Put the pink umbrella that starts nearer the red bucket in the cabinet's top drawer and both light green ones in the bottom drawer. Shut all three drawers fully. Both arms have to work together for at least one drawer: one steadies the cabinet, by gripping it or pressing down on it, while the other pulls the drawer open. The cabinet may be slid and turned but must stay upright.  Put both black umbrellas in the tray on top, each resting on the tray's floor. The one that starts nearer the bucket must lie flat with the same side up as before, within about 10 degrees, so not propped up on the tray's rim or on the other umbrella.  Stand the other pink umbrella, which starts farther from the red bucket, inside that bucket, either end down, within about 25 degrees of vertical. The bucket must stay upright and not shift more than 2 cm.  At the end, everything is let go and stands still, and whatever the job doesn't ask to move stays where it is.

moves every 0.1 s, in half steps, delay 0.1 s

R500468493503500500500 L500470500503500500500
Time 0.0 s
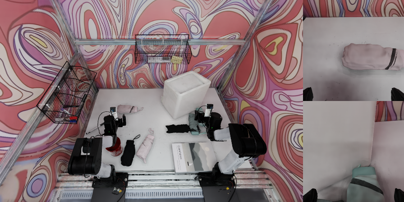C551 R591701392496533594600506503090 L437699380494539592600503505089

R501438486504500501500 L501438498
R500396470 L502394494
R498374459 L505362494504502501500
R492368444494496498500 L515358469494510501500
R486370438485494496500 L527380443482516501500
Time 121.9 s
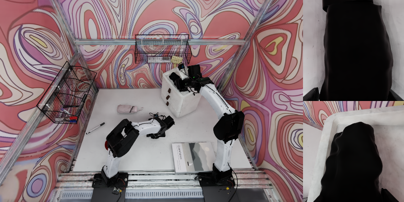C551 R544657422466561572589495546059 L503719355482592536598516509074

hold
R505454486509500504500 L502462501502500497500
R511410471518500506500 L503426502505500494500
R517378458524500511500 L502386504506500492500
R519348447530502513500 L504352508509502492500
R502358424523506512513 L481346523506518495500
R482386407514512511513 L451364533502534504500
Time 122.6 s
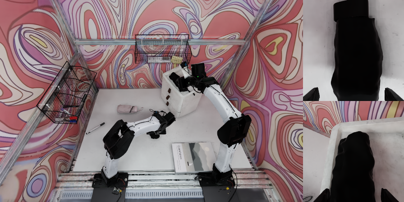C551 R546642415465553577589494545065 L504703357486591538599512508074

R455438379500520507524 L410392551498560513511
R444476364491526506517 L394408569494582518511
R451522364488530503509 L395432581493600520510
R467550376488534503500 L402456585491610518500
R479578390490538503500 L413482587492618517500
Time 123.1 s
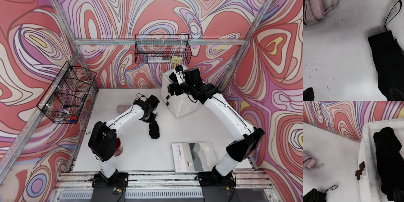C551 R531641388469557576591496541088 L481691370490593534593520471088

R477586401494538505500 L422496592493622512500
R466598412498536506500 L426508600497624510500
R456602422500536507500 L428516604498624509500
R451596429503534510500 L427514602500624507500
R446592432506534512500 L424508603502624507500
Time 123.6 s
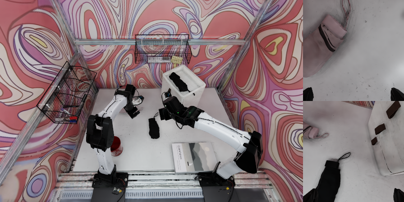C551 R520668364482567572595493530088 L459696388503597526557520420088

R442600434506534512500 L432502589501616506500
R440606433504532511500 L438502571498608506500
R445596440503530512500 L459500545496588505500
R450584446503530512500 L475500524496572502500
R465558464506526512500 L494496501496548499500
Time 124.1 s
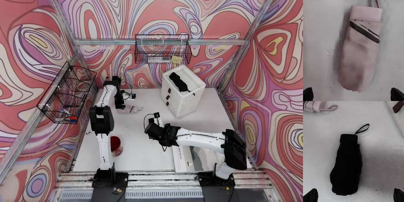C551 R508690349489569572597493522088 L444699405510597522510521403088

R475540477507524510500 L506492495498532496500
R488510496507518510500 L510490493499518494500
R495490506507514510500 L511490498500512493500
R498480513508512509500 L510488503502508494500
R498478513508510506500 L509490504502506494500
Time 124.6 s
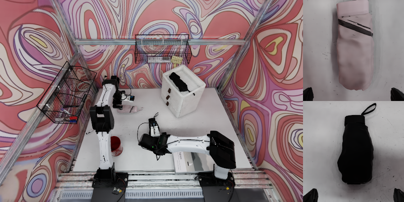C551 R504700343493570572599495514088 L443699404513598517494518402088

R496480512508508506500 L506492502502504494500
R496480512506506505500 L504496501
R500486510506504502500
R501492506
R502496504
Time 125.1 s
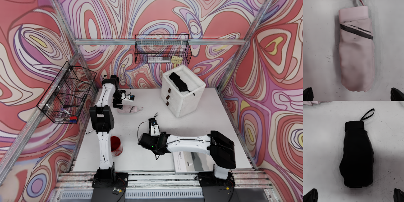C551 R503697344494567574599497511088 L444698405516597518492519402088

hold
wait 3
R499518512 L502524504499496502500
R499536524 L506546505499494502500
R497558540 L511572508496492502500
R500576550498496499500 L516588509496490502500
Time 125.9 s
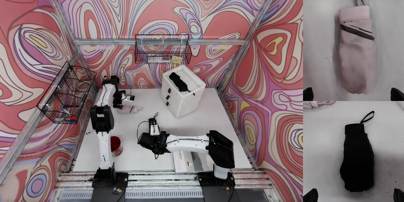C551 R503699347494566575600498510088 L444703404516597516494517402088

R500580547497494498500 L516582515499492502500
R493572540497492500500 L521576515502494504500
R485562534498490503500 L521566515505496504500
R486558532498490503500 L520558517505496504500
R489556529498492503500 L512540514505496504500
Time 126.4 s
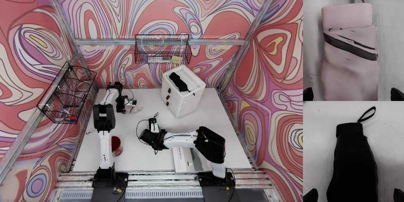C551 R503712357496566575600496509088 L447717405516598515497515401088

R490554527496492502500 L506524512504498505500
R492540514496492502500 L505514504
R494526505497492500500 L504510501
R494516498497494500500 L506510499
R498514496496494499500 L504510498
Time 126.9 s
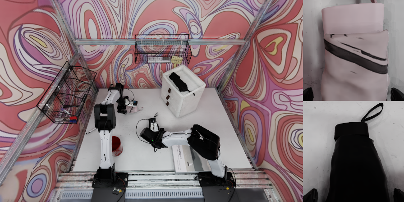C551 R502717361494565576599497510088 L447719407516597517497517402088

R499516494496494499500 L504510498
R499516494496494499500 L501506498
R502516494496496499500
R504514495
R502508497
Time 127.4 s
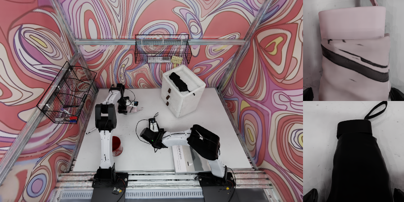C551 R502718360493566575599497512088 L448720407514598517497517402088

hold
hold
hold
R502500501500500500486 L500502497498500499486
R502500501500500500486 L500504497498500499486
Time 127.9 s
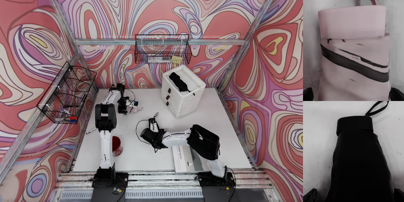C551 R502719360493567574599497513083 L448720407514598516497517401083

R502500501500500500478 L501506498498500499477
R500500500500500500485 L501506498498500499485
R500500500500500500460 L501504498501500498460
R500500500500500500460 L500502500501500498460
R500500500500500500460 L500500500501500498460
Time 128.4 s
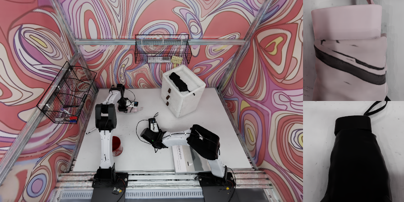C551 R502719360493567574599497512045 L448721407514598516497516401049

R500500500500500500460 L500498500501500498460
R500500500500500500460 L501496498501500498460
R500498500500500500460 L501496498501500498460
R497458500502500504490 L502452501506500499490
R493418502504500508490 L502406507510500500490
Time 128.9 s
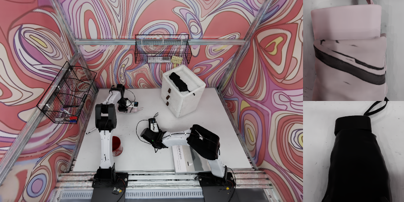C551 R502719360493567574599497513042 L448721407514598516497517401048

R500380500504500508490 L506366502508498499490
R502346501506500509490 L508328499511496498490
R529350494509500512490 L538336476514478498490
R562374486509500512490 L570364440510462497490
R614430470508500506490 L609410404504444495490
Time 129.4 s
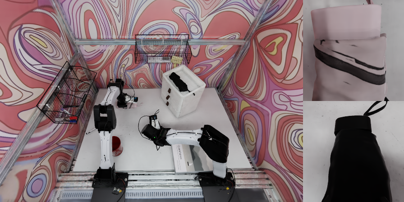C551 R507702358490567574599499514042 L452704403513597518505518402048

R647478460 L629444396504430495490
R655496456506498502490 L631466403506416495490
R644490460510498507490 L626466417512406494490
R627474470512496514490 L621460428518400493490
R618468475515494516490 L620454429519398494490
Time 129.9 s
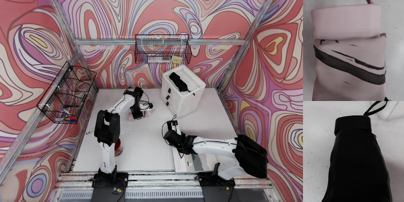C551 R542706346495570572599493514042 L480704376505599513542509410048

R609458484515492514490 L620468425517396498490
R601452488513490510490 L622486419511396498490
R585438496511488506490 L607488420508400499490
R578432498507486500490 L591488428507406500490
R565424503505482496490 L565484453508420503490
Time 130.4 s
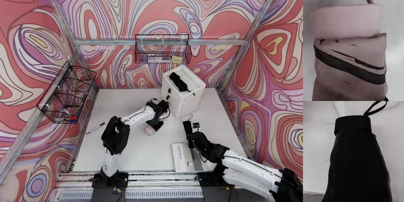C551 R567698344490564576599500513042 L508705355498599514580510441048

R552414507502478494490 L546476475510434503490
R529384521504474498490 L517472498512454501490
R508358536507470500490 L500472510512470504490
R490338550510468503490 L492474517512484504490
R480330557512468504490 L493474520512490504490
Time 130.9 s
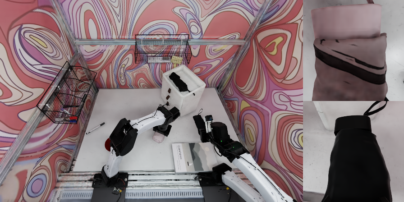C551 R579681348489567574598496517042 L514705349494599513593511464048

R473328567514470505490 L497474520510494503490
R474332573514472505490 L497474520510496503490
R472346581516474505490 L500478517510498503490
R472360589516476505490 L497488510506500502490
R470382597515478506490 L495496504
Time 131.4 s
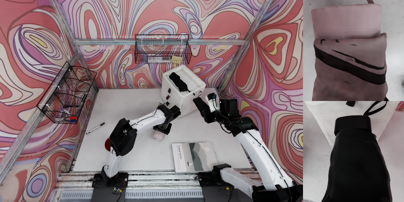C551 R576658364482567572596496528042 L514702351493598517594513467047

R469392606515478506490
R467408618515480506490
R466416627518480506490
R463434637520480507490
R461444643520480507490
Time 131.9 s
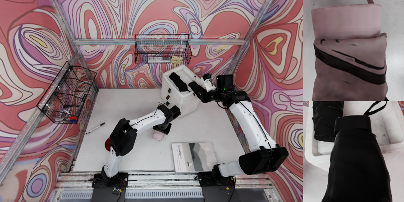C551 R572647388475567570593497537042 L513702351491598517593514467047

R463454637520482507490
R464454630520484507490
R470452597520486507490
R474448573520488507490
R482444534520490507490
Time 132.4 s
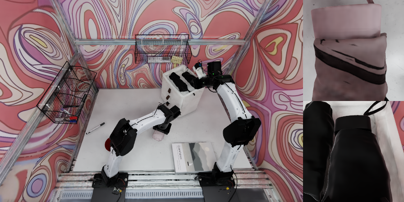C551 R567650415469566568590497543042 L513702351491598517593514467047

R486442515518492506490
R489442504518492506490
R490440503518494506490
R489442504518494506490
R489442504518494506490
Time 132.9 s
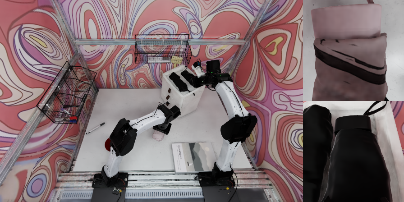C551 R566650418468566568589497545042 L513702351491598517593514467047

R492446504515496506490
R493456502514498505490
R498468503510498503490
R500482500506500502490
R501486498
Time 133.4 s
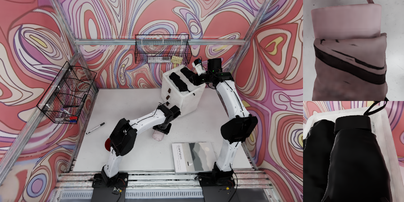C551 R565645419465561571588497547042 L513702351492598517593514467047

R501486498
R501488496
R501488496
R501490496
R501494498
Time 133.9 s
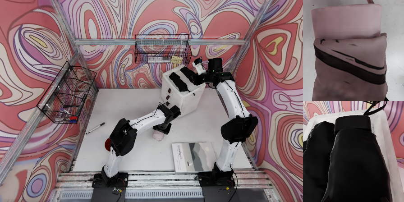C551 R565644418465560571588497547042 L514702351492598517593514467047

hold
hold
hold
R502504501
hold
R500504500
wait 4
R501522508497502498490 L500522500
R500538513492502497490 L500546500
R497560520491502496490 L498574499
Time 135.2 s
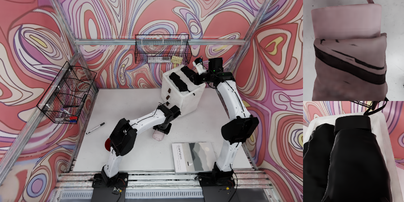C551 R565643418465560572589496546042 L514703352493598518593513467047

R495582526486502495490 L497590498
R494598528483502492490 L500588500
R493608527480502493490 L503586502
R495592521482502494490 L503570502
R493568512486500495490 L500556500
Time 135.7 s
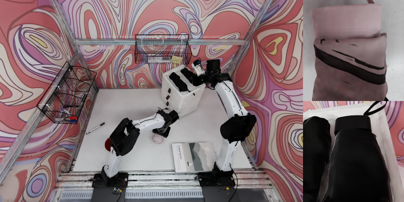C551 R566651421468563570590496544042 L514714352494598519594512467047

R491548508491500496519 L497540498496500505528
R490542507492498497519 L494534495495500506528
R490542507491498498517 L490536493494500508525
R492548501488498499500 L489534492494500508500
R494552498485498496500 L487530490494500508500
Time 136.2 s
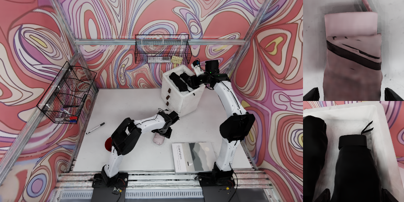C551 R566650423468562572590494544059 L515717353495598519594511467074

R495552496485498496500 L490516493496500505500
R498544496487500498500 L497504498
R500530493490500497500
R503514492
R502504494
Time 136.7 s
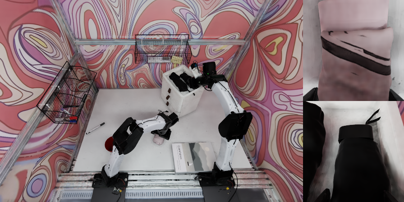C551 R565656423469566569589496545059 L514720352492598517593513467075

R501502496
R501502496
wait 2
R505458484508500503500 L502460501504500498500
R510416470516500505500 L503420502506500495500
R515386456521500508500 L500380500508500493500
